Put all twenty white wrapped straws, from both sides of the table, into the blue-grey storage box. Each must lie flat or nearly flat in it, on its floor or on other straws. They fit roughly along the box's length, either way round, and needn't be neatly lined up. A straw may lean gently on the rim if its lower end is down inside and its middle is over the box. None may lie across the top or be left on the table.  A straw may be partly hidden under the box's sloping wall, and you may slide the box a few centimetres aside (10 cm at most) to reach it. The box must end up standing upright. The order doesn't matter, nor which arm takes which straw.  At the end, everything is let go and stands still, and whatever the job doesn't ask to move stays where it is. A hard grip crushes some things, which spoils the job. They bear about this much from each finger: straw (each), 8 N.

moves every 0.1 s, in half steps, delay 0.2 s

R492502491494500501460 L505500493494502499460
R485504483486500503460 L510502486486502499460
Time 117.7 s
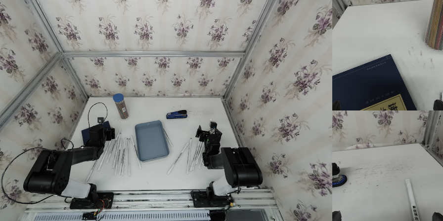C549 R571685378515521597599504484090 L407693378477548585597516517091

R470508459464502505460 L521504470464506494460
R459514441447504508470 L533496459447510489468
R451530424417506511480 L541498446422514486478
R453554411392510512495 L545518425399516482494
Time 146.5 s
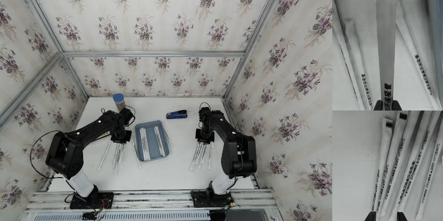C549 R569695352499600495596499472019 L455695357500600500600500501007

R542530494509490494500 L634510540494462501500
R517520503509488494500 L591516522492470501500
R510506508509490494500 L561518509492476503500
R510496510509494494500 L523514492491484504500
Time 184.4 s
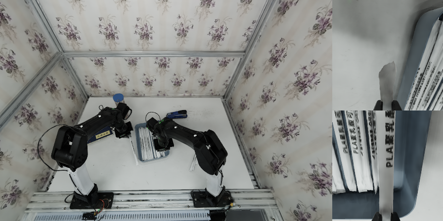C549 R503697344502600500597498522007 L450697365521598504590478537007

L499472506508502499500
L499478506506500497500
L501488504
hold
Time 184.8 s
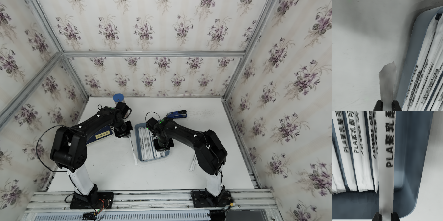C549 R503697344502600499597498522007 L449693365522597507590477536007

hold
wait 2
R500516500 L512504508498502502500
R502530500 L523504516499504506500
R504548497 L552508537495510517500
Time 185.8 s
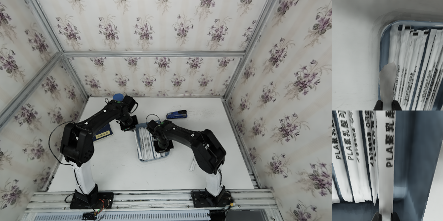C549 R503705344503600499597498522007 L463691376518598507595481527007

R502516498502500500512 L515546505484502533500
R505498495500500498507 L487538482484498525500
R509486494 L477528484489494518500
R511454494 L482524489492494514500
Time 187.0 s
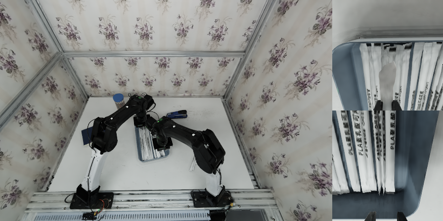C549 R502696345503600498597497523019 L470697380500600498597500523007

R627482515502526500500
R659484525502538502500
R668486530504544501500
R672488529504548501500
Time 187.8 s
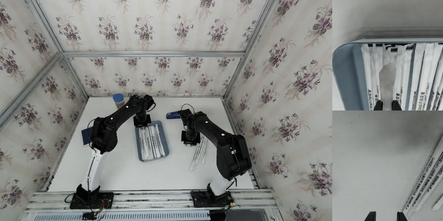C549 R550694354500600497597499476019 L469697380500600498597501523007

R632506512503524495500
R584522505503510495500
R547536500
R519534494
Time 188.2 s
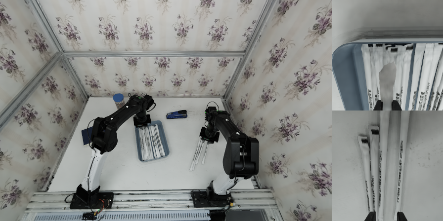C549 R570694357500600499592500460019 L469697380500600498597501523007

R511524494
R508510497
R509506494
R506506491
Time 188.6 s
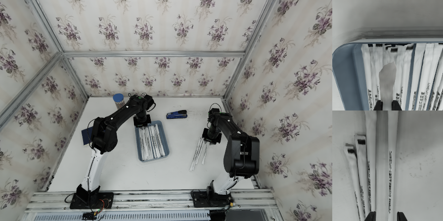C549 R570698357500600499593500462019 L469697380500600498597501523007

R507504493
R505500495
R504498497
hold
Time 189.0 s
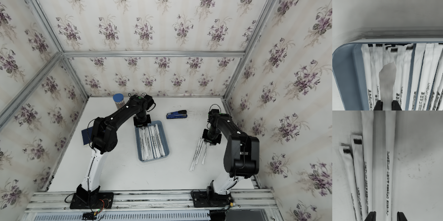C549 R571699356501600498593498463019 L469697380500600498597501523007

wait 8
R500518500 L500514498
R500540500 L500528498
R500558500 L500542498
R501566508502502500500 L503542506
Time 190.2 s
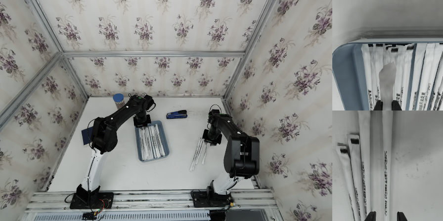C549 R571701355501600498593498463019 L469700379499600497597502523007

R500560512 L508532511506500497500
R501554514 L509524515507500495500
R501540514 L508514513508500497509
R501530514 L506510509506500497509
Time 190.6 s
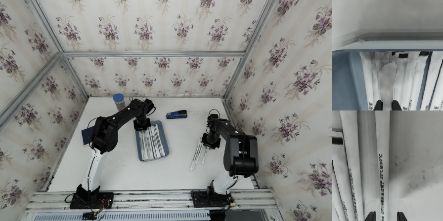C549 R571709354501600498593498462019 L468706379499600496597502523007

R502522510 L505490507504500497506
R501518506 L503472508
R500518502 L498442500
R500518500 L493414493
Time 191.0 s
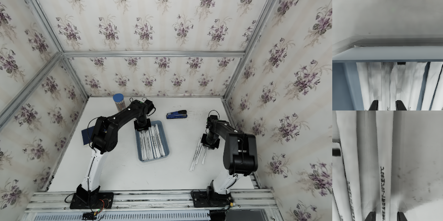C549 R572710356502600501592499462019 L469706379499600497597502523016

R500516500 L469424465
R500514500 L446434441
R500508500496500501488 L416444410
R500508500496500501488 L400446409511500494500
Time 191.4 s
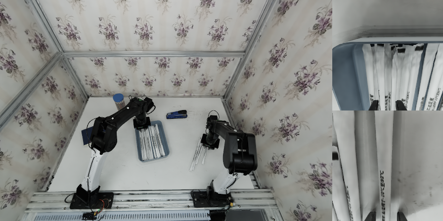C549 R572711356502600500592498462019 L466701374497600493597505522016

R500502498496500501495 L392452408515500491500
R500496498 L395460414519502490500
R498476498 L407468424517504491500
R496454499 L416474430515504493500
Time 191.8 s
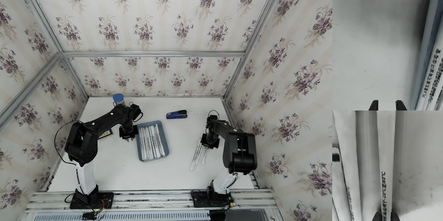C549 R572711356501600500592499462007 L447696354497600491597505524016

R464420503498494500500 L443478456515506493500
R431392511500488500500 L460484471513506494500
R381396518502478500500 L482486491511506496500
R352408515502470502500 L492488501509504496500
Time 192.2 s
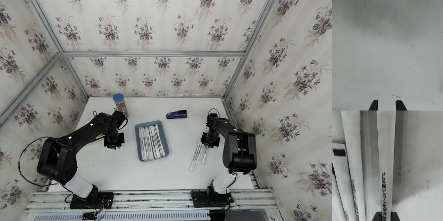C549 R568705357502600497593497464007 L435694343499600494597503524016

R341438507500468500500 L499488506509502496500
R341462507496466501500 L499488506509502496500
R341482509494464501500 L499488506509502496500
R340486513496464501500 L499488506509500496500
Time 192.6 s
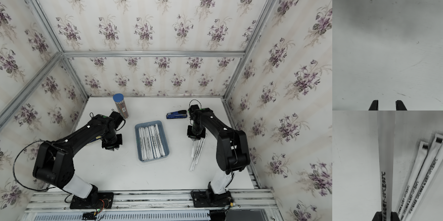C549 R542695362502600500599498486007 L434694342499600494597503523016

R339484518498464502500 L499488506508500497500
R335484518498462502500 L499492504
R348490514498468502500
R361496507496472503500
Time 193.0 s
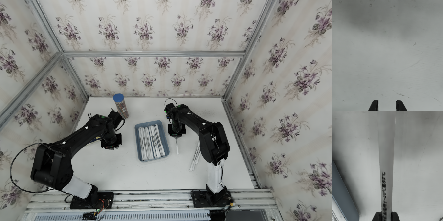C549 R511696368503600501599497511007 L434692343500600498597500523016

R406500497494482501500
R438502493494488501500
R473494487494494501500
R490486490
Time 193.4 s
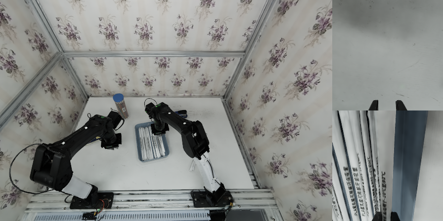C549 R495699370503600501597497522007 L434692343500600498597500522016

R492482489
R490480492
R490480492
R490480492
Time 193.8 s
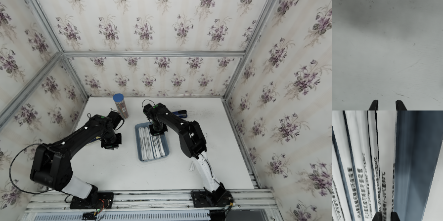C549 R495700369504600500597496523007 L434692343500600498597500522016

R491482494
R493486497
R496488499
R498492498
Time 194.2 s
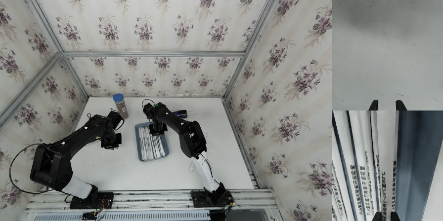C549 R494698369503600499597497523007 L434692343500600498597500522016

R500494500
R498494500
R500494500
R500494500
R500496500
R500494500
R500496500
R500494500
R500496500
hold
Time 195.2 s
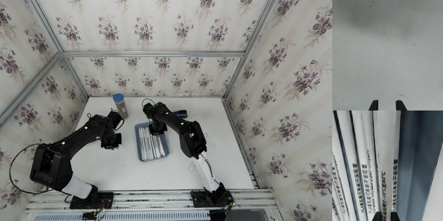C549 R494698369503600499597498523007 L434692343500600498597500523016

hold
hold
R500504500
hold
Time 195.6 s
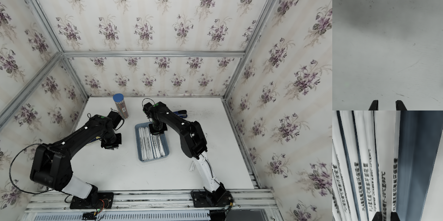C549 R494697369502600499597498523007 L434692343500600498597500523016

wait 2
R500516502
R500528502
R500542502
R499548504
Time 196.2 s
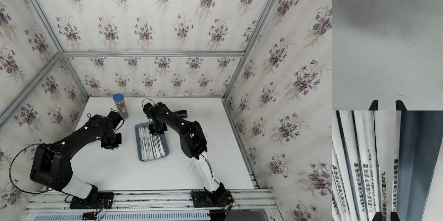C549 R495700368503600499597498523007 L434692343500600498597500523016

R497542507
R497534507
R495522507502502502509
R497516507502502500509
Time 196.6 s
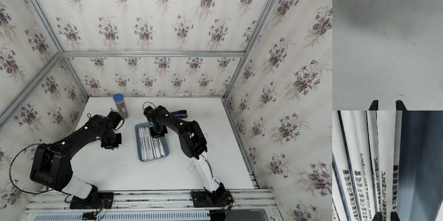C549 R495705368503600499597498523009 L434692343500600498597500523016

R499500504500502500506
R500488502
R500458502500502498514
R500430502500502498514
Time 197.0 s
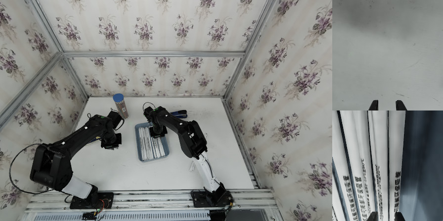C549 R494705369502600499597498523019 L434692343500600498597500523016

R500428502500502500507
R507444495
R512472488495502495500
R510484490495502495500
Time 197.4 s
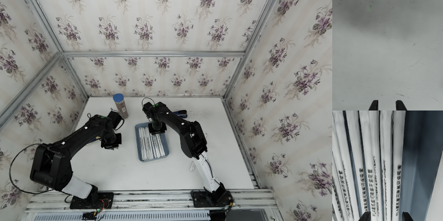C549 R493696370500600502597499523029 L434692343500600498597500523016

R522490496497506496500
R535490502500510498500
R576492506502524498500
R612492514506536497500
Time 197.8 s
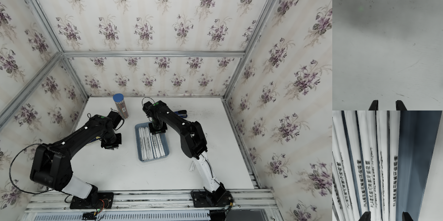C549 R495695368502600499597498523029 L434692343500600498597500523016

R645492526510554498500
R657492534516564497500
R657496534518570497500
R653498535517574495500
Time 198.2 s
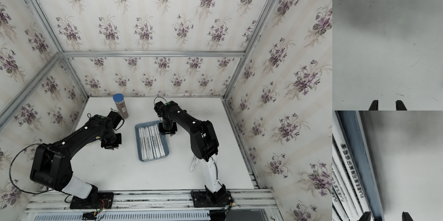C549 R516694368503600499600497500029 L434692343500600498597500523016

R653500533517574495500
R656502532517576495500
R662502529515574493500
R664500529515570493500
